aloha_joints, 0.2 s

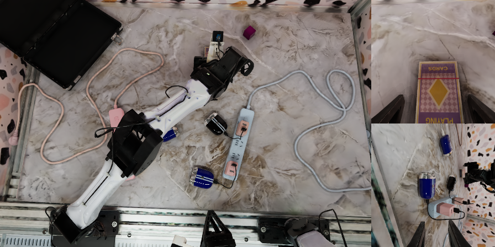R joints 114 95 54 -66 55 33, 36 -55 108, 82 17 -55, 57 -9 82, 29. L joints -44 155 131 -29 -30 -32, 529 -63 27, 73 2 -68, 1 -100 -2, 81. Camera 132 8 769, 23 2 -97, 4 -100 -1
[-0.761, 2.697, 2.279, -0.507, -0.531, -0.561, 0.87, 1.998, 1.663, 0.942, -1.159, 0.953, 0.583, 0.31]

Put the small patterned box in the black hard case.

[-0.753, 2.748, 2.339, -0.501, -0.515, -0.549, 0.87, 1.998, 1.663, 0.942, -1.159, 0.953, 0.583, 0.29]
